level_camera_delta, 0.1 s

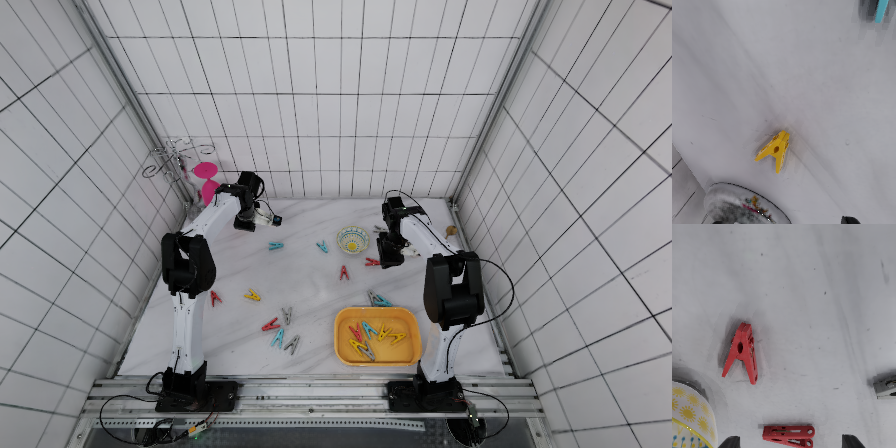R 156 789 509, -15 98 11, 5 12 -99, 47. L -314 781 664, -19 91 37, -13 35 -93, 48. Camera 887, 0 77 64, 100 0 0

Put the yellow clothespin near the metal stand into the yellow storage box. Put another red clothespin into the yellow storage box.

R497501515495508507500 L484514511494513508501
